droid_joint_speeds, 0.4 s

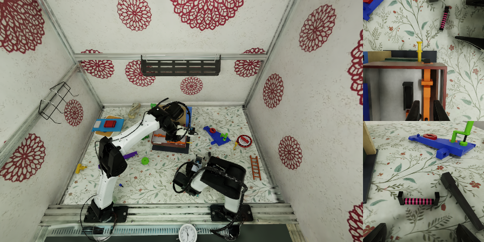R joints 62 104 28 1 67 72, 251 -167 24, 87 -34 -36, -36 -93 1, 74. L joints -43 123 121 -70 11 53, 337 -47 173, 11 -34 -93, -98 12 -16, 15. Camera -130 -64 879, 64 0 -77, -1 -100 0

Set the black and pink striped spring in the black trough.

[0.00, 0.02, 0.02, -0.03, 0.02, 0.03, 0.19, 0.00, 0.00, 0.00, 0.00, 0.00, 0.00, 0.85]
